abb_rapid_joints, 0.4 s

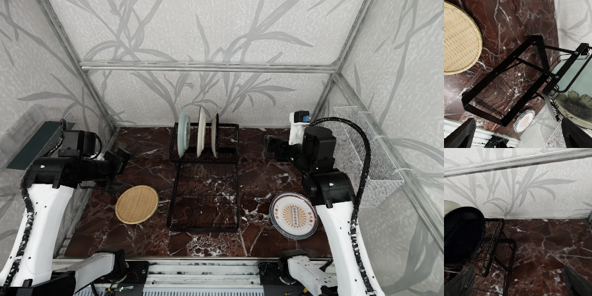R joints 9 59 80 -43 -4 9, 313 -247 396, 90 20 -38, 15 -97 -17, 94. L joints 0 65 84 -76 20 -66, 249 246 300, 52 -34 -79, 68 -39 62, 94. Camera -128 -59 883, 64 0 -77, 1 -100 1
T_ROB_R: MoveAbsJ [8.5,59.5,80.0,-42.9,-3.8,8.9], vmax, fine, tool0;
T_ROB_R: g_MoveTo 94.4;
T_ROB_L: MoveAbsJ [-0.1,65.2,84.3,-75.5,20.0,-65.8], vmax, fine, tool0;
T_ROB_L: g_MoveTo 93.9;

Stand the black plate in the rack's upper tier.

T_ROB_R: MoveAbsJ [8.4,60.2,78.2,-48.5,-4.6,9.0], vmax, fine, tool0;
T_ROB_R: g_MoveTo 93.9;
T_ROB_L: g_MoveTo 94.8;
